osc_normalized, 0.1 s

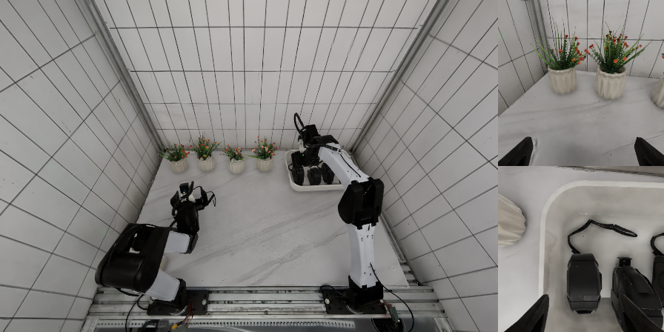R 537 -196 117, 40 3 -92, 9 -100 1, 68. L 382 316 111, 95 26 -18, 26 -97 -3, 93. Camera -53 61 796, 65 0 -76, 0 -100 0

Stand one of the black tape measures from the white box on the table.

[0.003, -0.004, -0.046, 0.000, 0.026, 0.013, -0.46, 0.000, 0.000, 0.000, 0.000, 0.000, 0.000, -1.00]
